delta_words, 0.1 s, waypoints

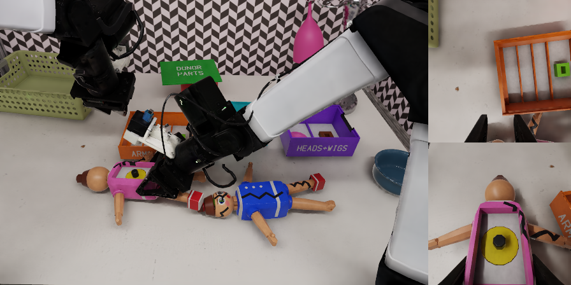R -109 428 392, -77 63 6, 13 7 99, 60. L -189 359 516, 0 91 41, 99 5 -11, 26. Camera 480, 2 65 76, 100 -3 0

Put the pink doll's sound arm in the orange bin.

R right 50 up 50 away 60 tipaway 5 cw 21 tipleft 4 close 41 L right 30 up 40 near 40 tipnear 8 cw 14 open 8
